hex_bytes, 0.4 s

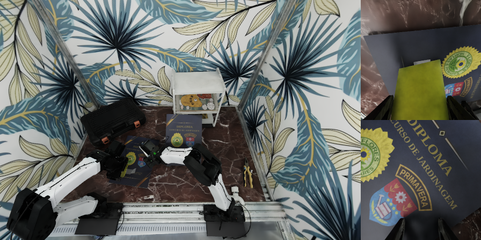R -162 875 397, -39 86 32, 67 2 74, 46. L -294 825 306, 6 98 18, 21 -19 96, 69. Camera 895, 2 78 63, 100 -3 0

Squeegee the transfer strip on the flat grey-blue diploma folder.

7FE7FD7FD80080080085A73E81F7EE8277FB90D6B4
